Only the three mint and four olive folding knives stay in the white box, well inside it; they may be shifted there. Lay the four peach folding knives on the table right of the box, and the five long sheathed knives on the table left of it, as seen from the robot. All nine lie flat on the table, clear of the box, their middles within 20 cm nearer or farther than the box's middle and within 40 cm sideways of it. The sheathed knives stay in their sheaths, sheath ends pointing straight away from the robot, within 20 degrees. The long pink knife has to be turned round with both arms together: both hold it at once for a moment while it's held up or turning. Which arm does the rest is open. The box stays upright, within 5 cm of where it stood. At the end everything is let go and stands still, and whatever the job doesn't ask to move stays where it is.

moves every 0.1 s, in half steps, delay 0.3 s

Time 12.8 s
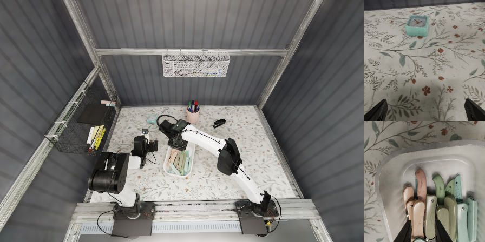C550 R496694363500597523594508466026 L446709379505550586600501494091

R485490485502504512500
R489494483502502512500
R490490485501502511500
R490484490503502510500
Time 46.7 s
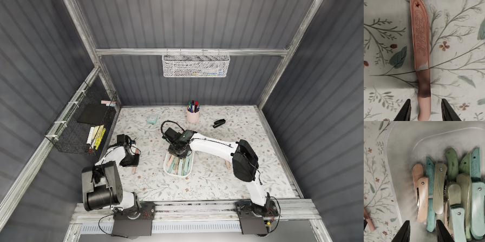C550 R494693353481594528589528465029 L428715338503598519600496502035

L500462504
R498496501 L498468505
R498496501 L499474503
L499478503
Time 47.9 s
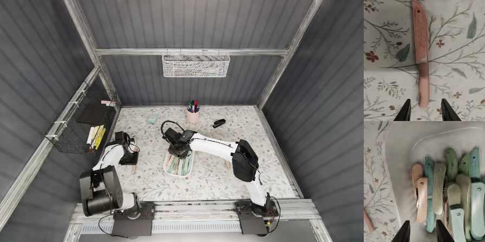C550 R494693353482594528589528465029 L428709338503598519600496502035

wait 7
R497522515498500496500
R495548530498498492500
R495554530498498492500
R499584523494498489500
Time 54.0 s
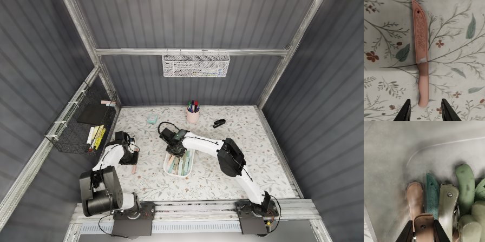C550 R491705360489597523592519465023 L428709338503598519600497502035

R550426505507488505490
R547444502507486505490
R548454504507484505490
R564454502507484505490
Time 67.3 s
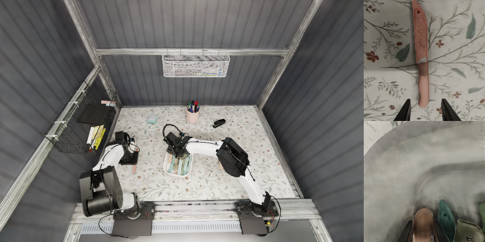C550 R488712367476588541590537475022 L428709338503598519600497502035

R506508494496500497479
R506508494
R506508494
R506508494
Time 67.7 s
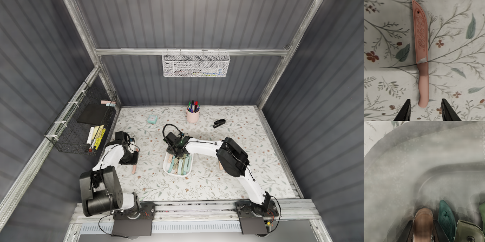C550 R488712367475588541590537475021 L428709338503598519600497502035

R506508494
R503492496
R497476499
R501446497
R503418496
R504406495
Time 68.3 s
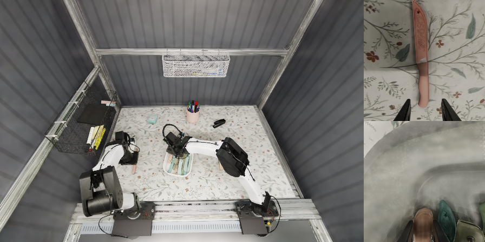C550 R488712367476588540590536475021 L428709338503598519600497502035

R512388493
R519370492502498504490
R520354491505496504490
R539358493506494503490
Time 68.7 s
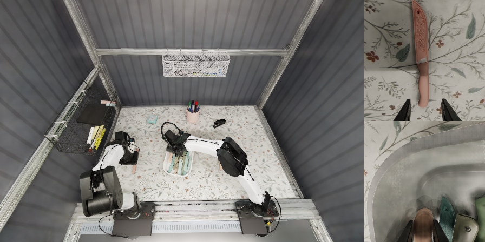C550 R489709367479590538591532474021 L428709338503598519600497502035

R565378490506490499490
R587404485503488494490
R571432485502490495490
R569448481502490495490 L512490498499504503490
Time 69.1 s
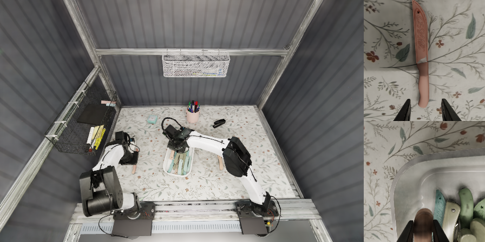C550 R492698367481591537592529474021 L428709338503598519600497502035

R572456478502486495490 L528478497496506505490
R584454475501484493490 L538466495494508506494
R563444487504488498490 L526466498497504506500
R562440489506488499490 L523464492495502507500
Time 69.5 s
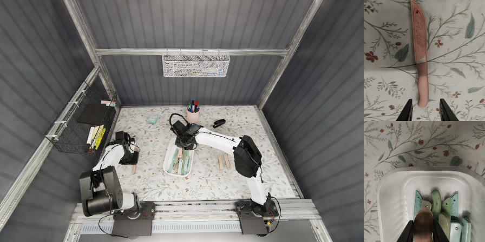C550 R504694367486592535595523477021 L429709338503598518600497500028

R568448484505486497490 L526466489493502508500
R585458477503484494490 L532460488491504509500
R565454486505488497490 L526468489495502507500
R565454486505488497490 L525472487493500508500
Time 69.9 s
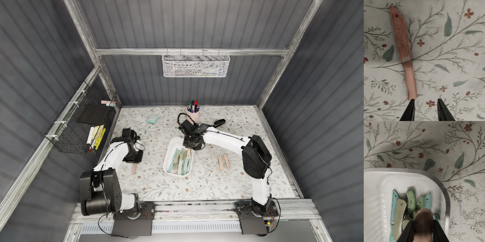C550 R516693366490594533597517481021 L435704338502599516600499494025

R567456485507486496490 L528474485491500509500
R584462478505484493490 L536468487492502511500
R568458487507488496490 L527476490493502508500
R561470488506486494490 L527484488491500509500
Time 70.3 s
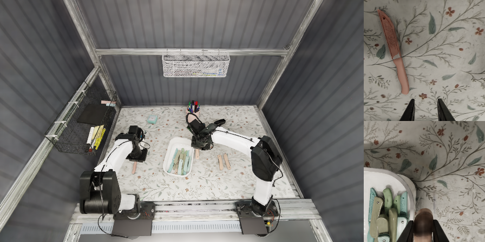C550 R527693364494595532598511485021 L441700338500599513599502489025

R562488485505484493490 L531488486490500510500
R575504483505482488490 L541486487490500510500
R556492490505486493490 L528488489493498508500
R531502499510488497490 L524492490493496508500
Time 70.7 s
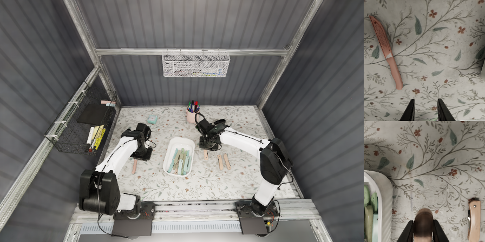C550 R538693363498595530599505490021 L447696338497599511599505485025

R511518503513490500490 L529494487491498509500
R513544500513492500490 L537494489491500509500
R511528503512494501490 L529494491493500508500
R502526512513496502490 L537496489494500510500
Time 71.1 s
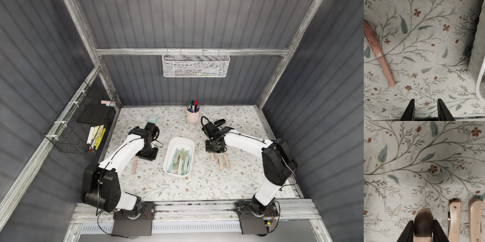C550 R547700361502596527600499495021 L454694337495600508598507482025

R495530516513496502490 L551498489492500511500
R497534511510498502490 L569500488491504514500
R498532505509498500490 L575502487490504512500
R498508508510500502516 L570504487491502514500
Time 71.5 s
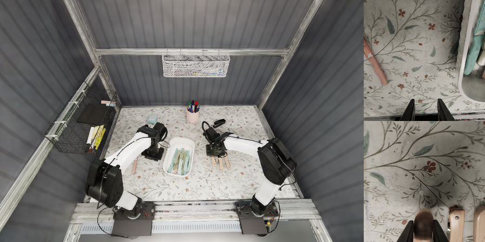C550 R549708360502596528600498498021 L461694336492600506597509477025

R500502504507500501516 L568506487490500515500
R503486496504500500514 L565516486490500515500
R503464496 L562522485490500515500
R501436497 L535516486493498513500
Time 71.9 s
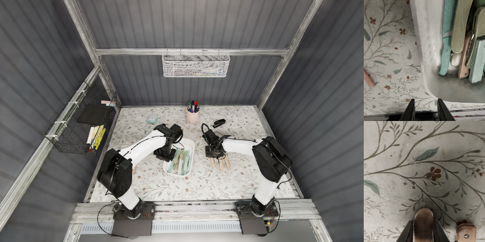C550 R548713362502595531600499498029 L476694335489599502595511470025

R503418496 L510506490496496509500
R498412501507500501500 L492498493497494506500
R497410504508500502500 L486496496498494505500
R500420500508500502500 L486496496498494505500
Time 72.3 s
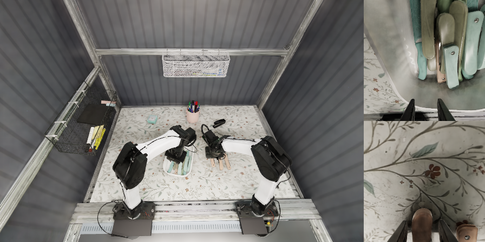C550 R549714361503596529600497498035 L487698334485599499593514466025

R503428496505500502500 L487496498498496505500
R503432494505500502500 L489496497498496505500
R501434497508500502500 L491498500
R501436497508500502500 L494500501
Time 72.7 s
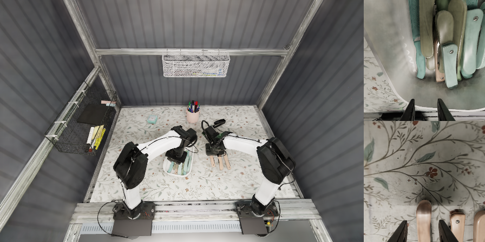C550 R548706362503596529600497498035 L487698333484599499593515467025

R500436500509500504500 L495500503
R498436501509500504500
R498438501509500504500
R500444500509500504500
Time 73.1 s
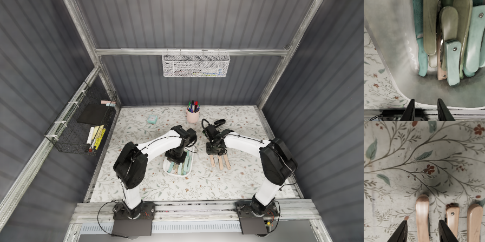C550 R548703361504596528600497498035 L486697333482598498593516468025

R500450500509500504500
R499452498512500505500
R498452501512500505500
R498454501512500505500
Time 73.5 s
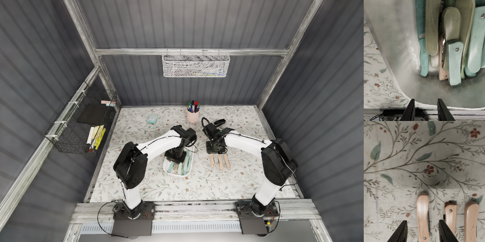C550 R548701361504596527600496498035 L486697333482598498593517469025

R498456501512500505500
R498462501509500504500
R500474500505500502500
R500490500
